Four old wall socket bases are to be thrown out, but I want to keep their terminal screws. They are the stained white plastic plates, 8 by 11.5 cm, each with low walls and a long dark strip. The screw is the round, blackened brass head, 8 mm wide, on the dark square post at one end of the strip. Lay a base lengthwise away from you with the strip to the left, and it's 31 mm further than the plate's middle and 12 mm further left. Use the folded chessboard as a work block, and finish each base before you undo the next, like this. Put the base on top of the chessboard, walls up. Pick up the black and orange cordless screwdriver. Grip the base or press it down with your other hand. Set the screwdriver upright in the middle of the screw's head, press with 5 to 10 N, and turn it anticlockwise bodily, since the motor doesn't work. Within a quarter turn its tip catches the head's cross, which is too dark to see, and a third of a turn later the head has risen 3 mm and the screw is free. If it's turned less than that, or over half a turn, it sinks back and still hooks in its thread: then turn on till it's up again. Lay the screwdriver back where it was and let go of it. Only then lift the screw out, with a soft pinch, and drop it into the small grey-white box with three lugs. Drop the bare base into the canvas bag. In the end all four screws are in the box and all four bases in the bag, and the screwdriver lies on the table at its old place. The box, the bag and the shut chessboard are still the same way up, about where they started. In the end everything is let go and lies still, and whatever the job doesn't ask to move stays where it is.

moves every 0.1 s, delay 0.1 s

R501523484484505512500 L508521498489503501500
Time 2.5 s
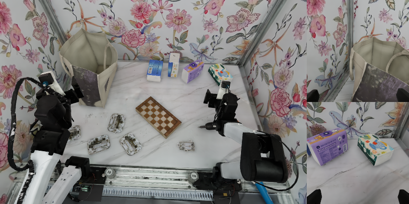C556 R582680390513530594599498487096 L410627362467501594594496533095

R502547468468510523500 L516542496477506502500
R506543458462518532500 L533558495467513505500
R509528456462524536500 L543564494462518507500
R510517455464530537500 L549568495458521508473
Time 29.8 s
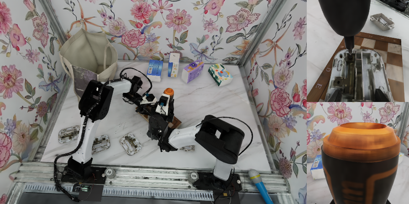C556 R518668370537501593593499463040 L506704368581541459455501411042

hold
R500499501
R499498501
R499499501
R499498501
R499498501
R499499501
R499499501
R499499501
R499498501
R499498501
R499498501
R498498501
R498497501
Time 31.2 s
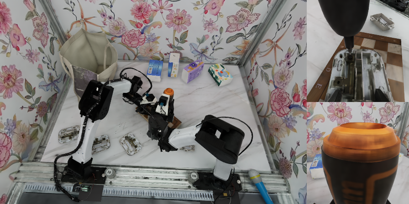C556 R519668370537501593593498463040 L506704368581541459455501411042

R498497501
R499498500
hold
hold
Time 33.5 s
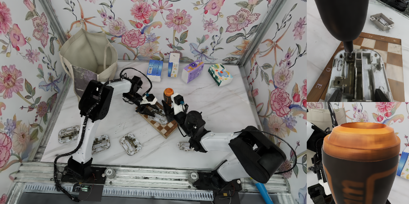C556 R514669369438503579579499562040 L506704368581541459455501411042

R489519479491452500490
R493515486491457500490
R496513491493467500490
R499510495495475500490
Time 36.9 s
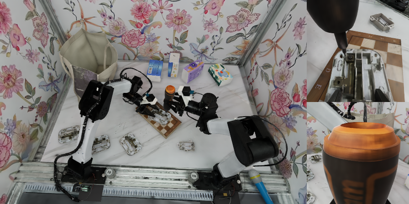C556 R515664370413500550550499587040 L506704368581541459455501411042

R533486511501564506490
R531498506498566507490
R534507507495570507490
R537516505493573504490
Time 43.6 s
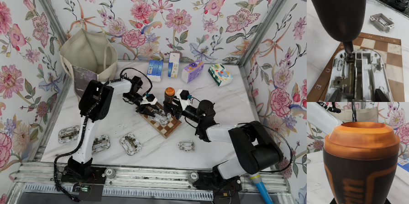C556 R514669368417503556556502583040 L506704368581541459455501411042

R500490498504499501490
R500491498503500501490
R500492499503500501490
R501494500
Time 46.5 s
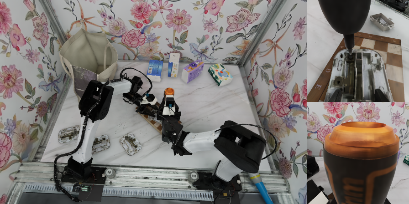C556 R517667369503502600600499497040 L506704368581541459455501411042

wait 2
R500498500
R500498500
R500498500
hold
R500498500
R499504501500500499490
R499510502499500498490
R498515502498500496490
R497520502497500494490
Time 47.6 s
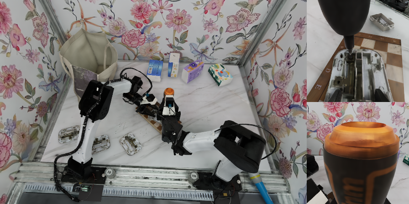C556 R517669370504503600600498496040 L506704368581541459455501411042

R492520500496496493490
R489522499495492492490
R488527494494481492490
R487533489492470492490
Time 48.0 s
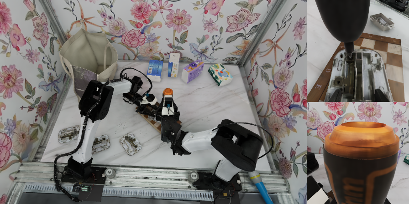C556 R516669370502503600600497498040 L506704368581541459455501411042

R488534483491458494490
R486536478490450495490
R485534474490446496490
R484533471489444497490
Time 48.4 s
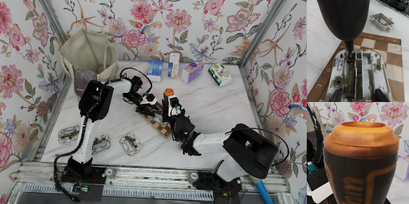C556 R515669369464502593593499536040 L506704368581541459455501411042

R484532471489443497490
R484531471489443497490
R487527470490444498490
R489524471490445498490
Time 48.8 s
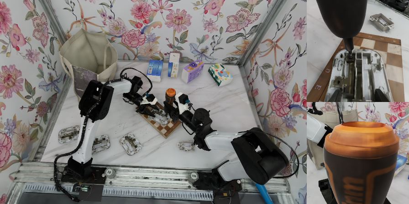C556 R515669367426502567567501574040 L506704368581541459454501411042

R492520473491446499490
R495515475492447499490
R497513482494451499490
R500510488495455500490
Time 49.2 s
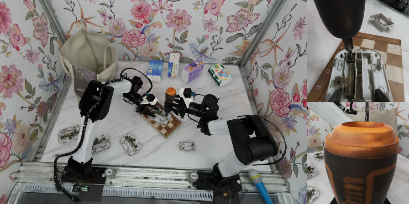C556 R515669367405502532532502595040 L506704368581541459454501411042

R500508493497464500490
R499507495498472500490
R497497489501482500490
R496489486504488500490
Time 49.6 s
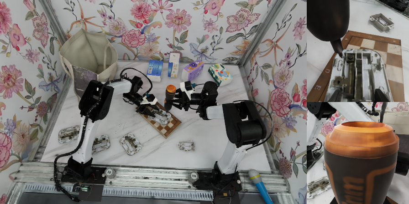C556 R515667368400501499499499600040 L506704368581541459454501411042

R497495488501493500490
R498500492499496500490
R498502495498498499490
R498503496497498499490
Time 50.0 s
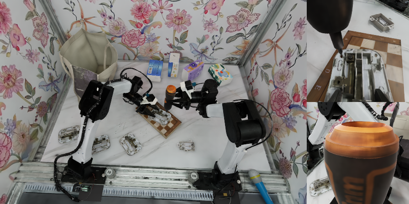C556 R515666366400501494494496600040 L506704368581541459454501411042

R498504496496499499490
R498503496497499499490
R498503496497499500490
R498503496497499500490
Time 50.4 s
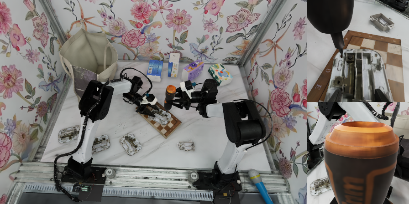C556 R515666367400501494494496600040 L506704368581541459455501411042

R498502496
R498504497
R499505497497499499490
R500505498
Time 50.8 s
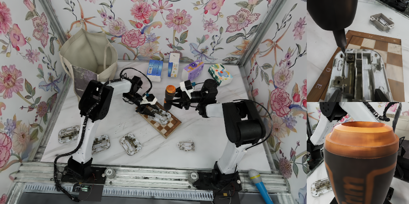C556 R514666366400501493493497600040 L506704368581541459455501411042

R500505499
R500504499
R500502499
hold
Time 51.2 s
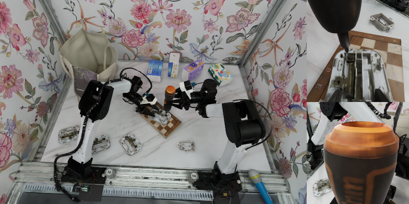C556 R514667366400501492492499600040 L506704368581541459455501411042

hold
hold
hold
hold
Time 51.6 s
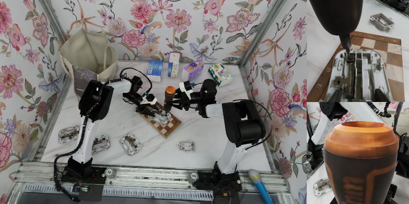C556 R514667365400501492492500600040 L506704368581541459455501411042

hold
R503490516501522501490 L501500501
R506482532501543502490 L501500503501499500490
R513479532502560503490 L502500504
R520478530504569504490 L502500506502497500490
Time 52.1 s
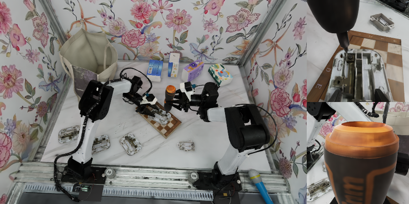C556 R515666367401502513513500599040 L506704368582541459455501411042

R527481522504572507490 L502500504502495500490
R532481520504574510490 L501500503502494500490
R536482519502577511490 L500500502502493500490
R541483517501581513490 L500500502502493501490
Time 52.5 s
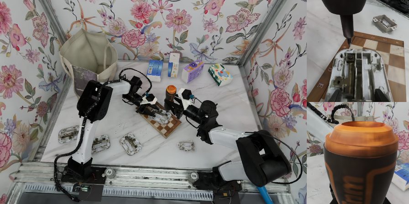C556 R515663367424499565565498576040 L506704369584540462459501409042

R540491511499584511490 L500500502502493501490
R538499504497588509490 L500500502502493501490
R528505499497587505490 L500500501502493502490
R515507497498585503490 L499500499501494502490
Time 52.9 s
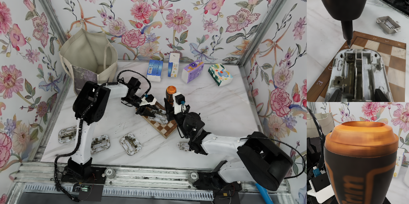C556 R518667369472504596596498528040 L506704368586539468465501406042

R507499496502575504490 L499501498501495502490
R502496495503564505490 L499501497501496502490
R509496493504547506490 L500501498501497502490
R519495495503531507490 L500501499501498502490
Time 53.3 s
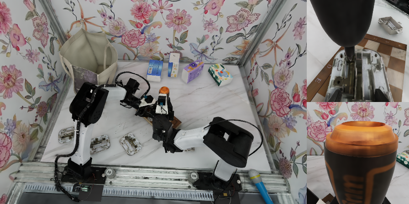C556 R512668370524502597597494476040 L505704367587539471469500405042

R523496497503519506490
R515496500502512506490
R507496502502507505490
R503498503502504504490
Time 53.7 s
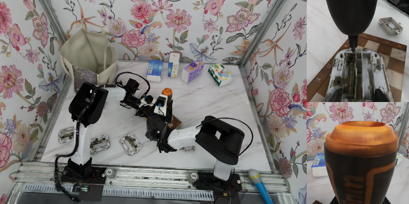C556 R517667368537502593593496463040 L505704367587539472469500405042

R500498503502502504490
R498499503502501503490
R497501502
R498502502
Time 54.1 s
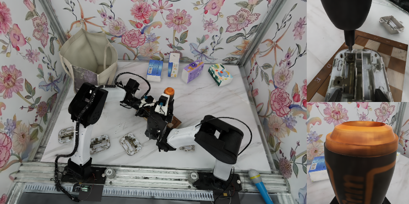C556 R518667369541501591591501459040 L506704367587541473470501405042

hold
hold
hold
R498501500
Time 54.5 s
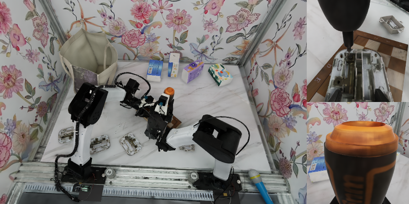C556 R518666369542501591591501458040 L506704367587541473470501405042

R498502500
R498502500
hold
hold
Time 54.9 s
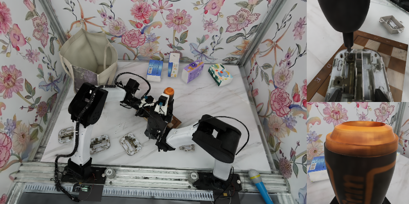C556 R518667369541501591591501459040 L506704367587541473470501405042

hold
hold
R498507500499499498490
R497513500498500496490
R497517500497500494490
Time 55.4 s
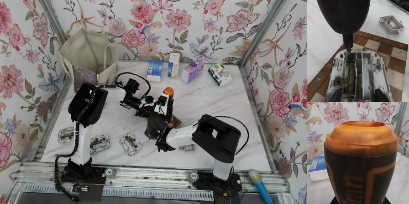C556 R518667369541501591591500459040 L506704367587541473470501405042

R498517500497501494490
R501515499496501493490
R503518499496501492490
R499518500496498492490
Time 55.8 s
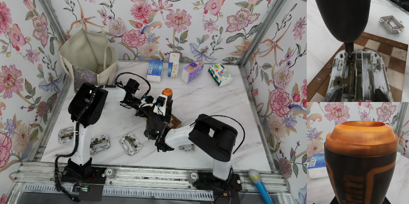C556 R517669370541501591591497459040 L506704367587541473470501405042

R495519501496494493490
R494519501495484493490
R494519502495475494490
R493524498493462494490
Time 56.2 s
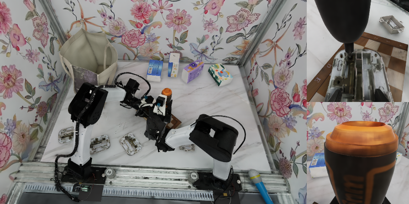C556 R516669370536501593593496464040 L506704367587541473470501405042

R491529494490455493490
R489535490488450493490
R486540486486448491490
R485542481485447492490
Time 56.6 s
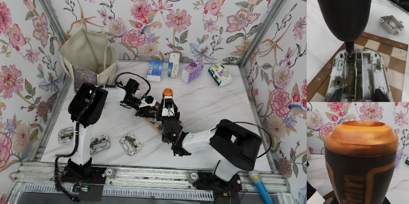C556 R516669369495502600600497505040 L506704367587541473470501405042

R484544476484446492490
R485539473485446495490
R486534470486445497490
R490530478487450498490
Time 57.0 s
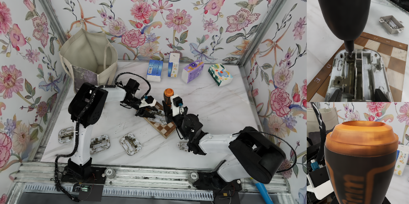C556 R515669368451502587587498549040 L506704367587541473470501405042

R495527485487455499490
R497522492490466499490
R500518498492475499490
R498500495499485500490
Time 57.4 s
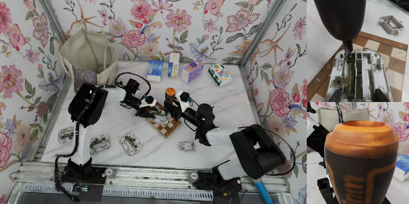C556 R515670368420503560560501580040 L506704367587541473469501405042

R497483494505492502490
R497486495504496502490
R498490498503498501490
R498490499503498502490
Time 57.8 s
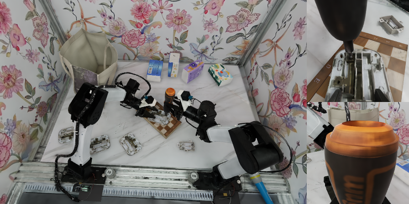C556 R515670367417503555555501583040 L506704367587541473469501405042

R499490499502499502490
R499490499502499502490
R499490499502499502490
R499490499502499502490
R499490499502499502490
R499490499502499502490
R499490499502499502490
R499490499
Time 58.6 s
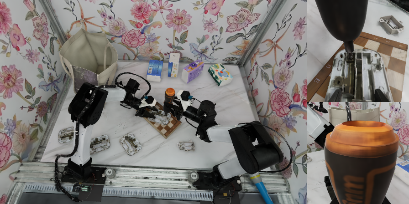C556 R515669367416503555555500584040 L506704367587541472469501405042

R500491499
R500492500
R501495502
R501497503
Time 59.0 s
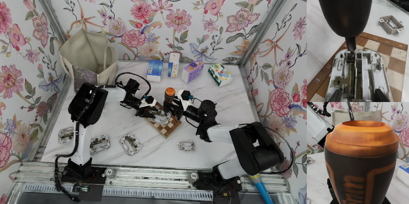C556 R514668367415501553553501585040 L506704367587541472469501405042

R502498502
R502499502
R501499501
hold
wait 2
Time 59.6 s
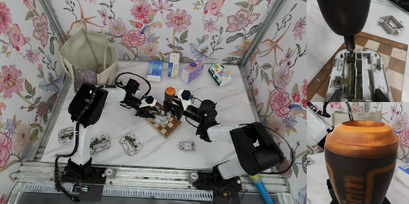C556 R514667367415501553553501585040 L506704367587541472469501405042

hold
hold
hold
hold
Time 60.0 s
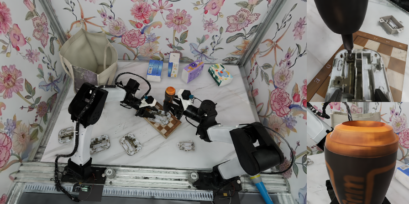C556 R514667367416500554554500584040 L506704367587541472469501405042

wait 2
R517496512500520500490 L499501497499501501490
R533491525499540501490 L498502494498502501490
R527495514498547501490 L496501492498505501490
R515506501496545501490 L495502490497507502490
